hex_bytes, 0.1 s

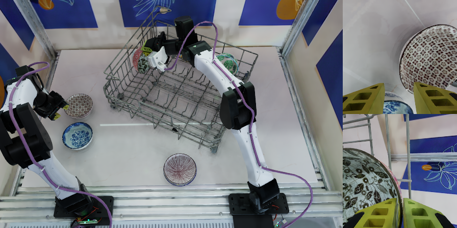R -110 689 703, -94 27 18, -25 -96 16, 5. L -440 837 519, 11 96 25, 64 -26 72, 28. Camera 938, -1 86 52, 100 1 0

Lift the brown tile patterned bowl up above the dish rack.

7EC7C78387F98007F6FFF7EE7FF8648027F5808B0F
